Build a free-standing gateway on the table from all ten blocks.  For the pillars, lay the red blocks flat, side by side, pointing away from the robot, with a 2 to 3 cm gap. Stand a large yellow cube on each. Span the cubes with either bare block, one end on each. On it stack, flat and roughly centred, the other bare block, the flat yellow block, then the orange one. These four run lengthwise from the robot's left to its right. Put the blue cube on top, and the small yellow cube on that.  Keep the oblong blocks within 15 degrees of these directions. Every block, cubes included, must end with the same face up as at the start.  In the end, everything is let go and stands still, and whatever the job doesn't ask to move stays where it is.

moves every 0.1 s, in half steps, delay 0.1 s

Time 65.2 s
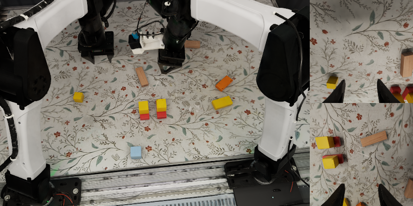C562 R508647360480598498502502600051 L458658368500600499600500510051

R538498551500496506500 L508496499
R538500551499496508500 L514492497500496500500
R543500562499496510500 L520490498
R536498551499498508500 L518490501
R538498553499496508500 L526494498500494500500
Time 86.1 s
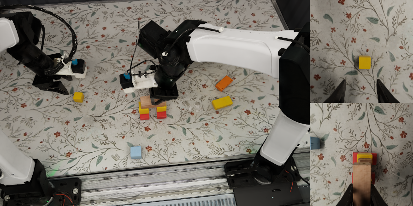C562 R500657334471595491488506599024 L432662348534594497492499400049

R496488504506500504500
R498498502
hold
hold
hold
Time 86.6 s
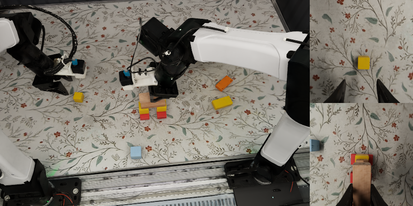C562 R499654335468595494488502599024 L432662347534594496492499400049

hold
R500510500
R500518502
R502516502
R500518502
R500520504
R500520504
R500520504
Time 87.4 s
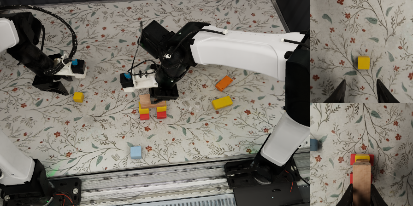C562 R499657334468595494488502599024 L432662347534594496492499400049

R498520504
R500522504
R500522502
R500520504
R500520504
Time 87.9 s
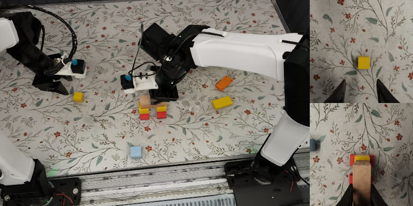C562 R499658335468594495488501599024 L432661347534594497492499400049

R502518502
R502518502
R502518502
R502516502
R502514502
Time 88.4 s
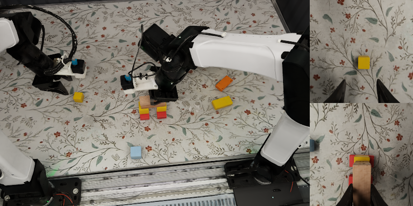C562 R499659335468594495488501599024 L432661347534594497492499400049

R502508502
hold
hold
hold
R500498500500498500526
R500496500500498500526
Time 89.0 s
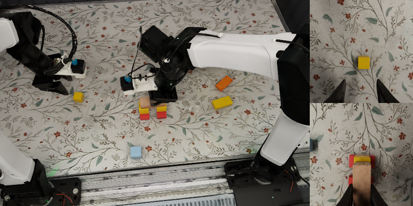C562 R499660335469595494488502599029 L432661347534594497492499400049

R500486500500498500516
R500476500
R500458500
R498440500
R498426500
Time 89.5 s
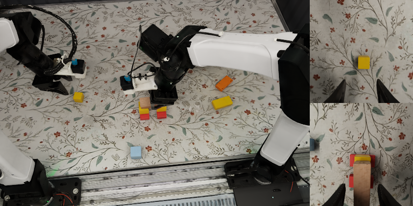C562 R499659335469595494488503599049 L432661347534594497492499400049

R502418496
R532426497
R558434499500496498500
R586450499500494494508
R596462502500492494508
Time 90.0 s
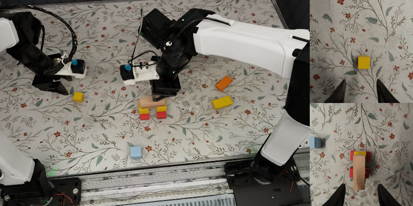C562 R502649337470595494488502599051 L432661347534594497492499400049

R599476496500488494500
R601492490499486492500
R599498490499484492500
R597500492500484494500
R569496487500486496500
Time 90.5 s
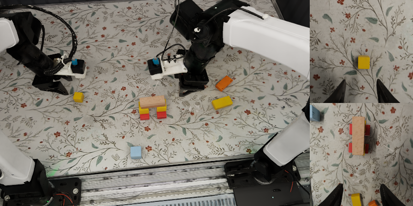C562 R520647340474596494486502599057 L432661347534594497492499400049

R569498487500486496500
R575502490500486496500
R591508491500486494500
R571502490500488494500
R565506489500486494500
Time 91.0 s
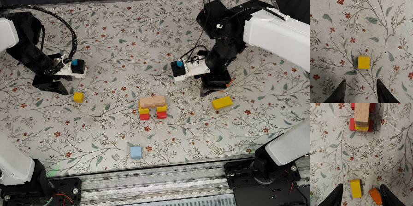C562 R535650342476597494482502598057 L432661347533594497492499400049

R571512490500484494500
R587522491501486492500
R569512491500488494500
R553514492502486494500
R545514494504486494500
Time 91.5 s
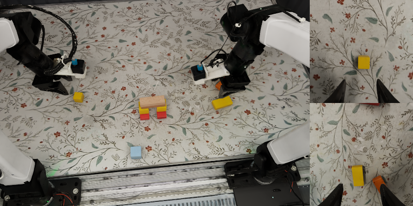C562 R548654342480598492478503598057 L432661347533594497492499400049

R545520492502488494500
R545518494502490494500
R535510495502490494500
R525510494502492496500
R519512491500492496500
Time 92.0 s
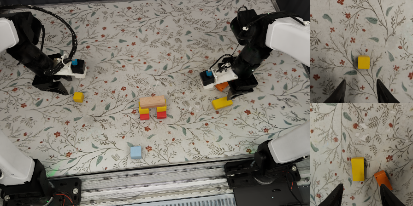C562 R554659343482598493473502596057 L432661347533594497492499400049

R515514489500494496500
R515514489498496496500
R515514491
R515514491498496496500
R513512489
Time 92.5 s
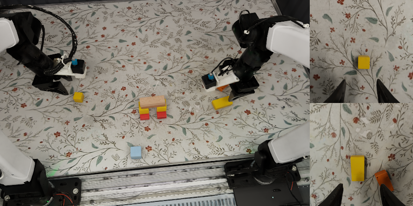C562 R556662344483598495471500596057 L432661347533594497492499400049

R509510487496498496500
R509504487
R509502487494500498500
R507502487494500498500
R507502487494500498500
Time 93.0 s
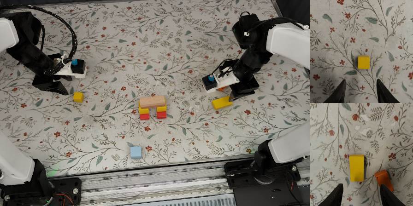C562 R557663344483599496470499596057 L432661347533594497492499400049

R507502487494498498500
R505502486494498498500
R505502488
R503500490
R500500494
hold
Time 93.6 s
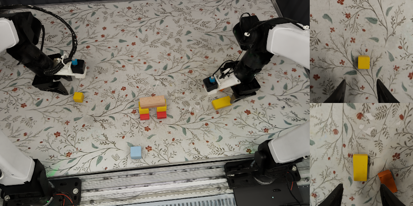C562 R557663342485599494470502595057 L432661347533594497492499400049

hold
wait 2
R498516500
R496530498
R494544500
R491544507504502500500
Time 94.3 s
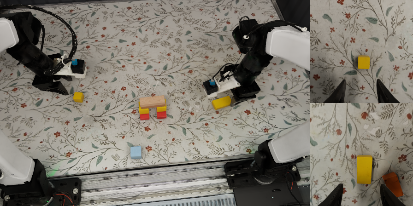C562 R558666340485598491470504595057 L432661347533594497492499400049

R489536515508504503500
R488522519508502503500
R488518519508502503500
R489516517508502503500
R487518511506502502500
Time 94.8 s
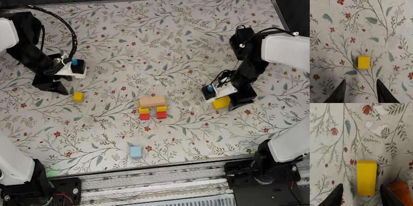C562 R558672340485598491470504595057 L432661347533594497492499400049

R487518509
R487518511
R487520511
R489514511
R489508511
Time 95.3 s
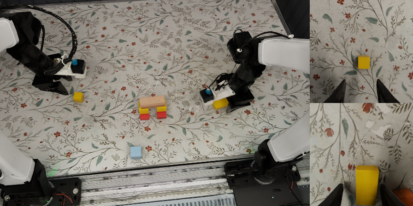C562 R557675340485598491469504595057 L432661347533594497492499400049

R491502511504504502494
R491500509504504502494
R491500509504504502488
R491500509504502502488
R491500507504502500488
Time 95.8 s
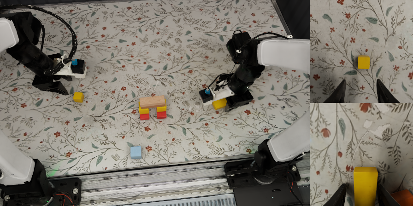C562 R557676341485599492470503595044 L432661347533594497492499400049

R494500504502502500488
R496500502500502500488
R500500500500500500488
R500500500500500500488
R500500500500500500488
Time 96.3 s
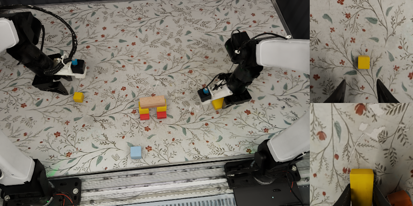C562 R556676341485599493471502596029 L432661347533594497492499400049

R500500500500500500494
R500500500500500500494
R500500500500500500494
R500500500500500500504
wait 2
R500492500
R500484500
R500466500
R500448500
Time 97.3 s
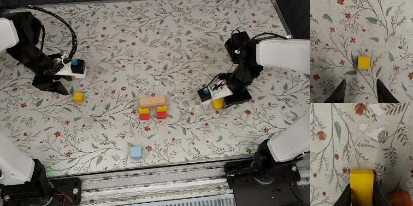C562 R556676341485599493471502596029 L432661347533594497492499400049

R500424504
R500408504
R486406497
R475410488498502500500
R451424482496506500500
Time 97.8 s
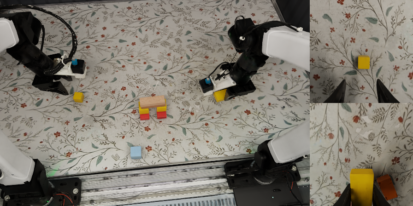C562 R554664343484599495471501596029 L432661347533594497492499400049

R437432481496510500500
R433440481498512500500
R431446484500514500500
R427452488500516500500
R422456492500516500500
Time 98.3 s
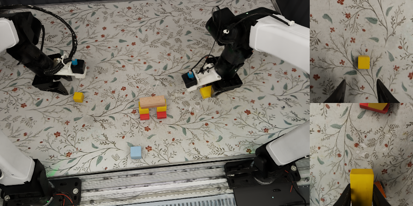C562 R541654340485599493471502596029 L432661347533594497492499400049

R448470498500516500500
R448476500500516500500
R440476497500516498500
R420472500502514500500
R440476501502512500500
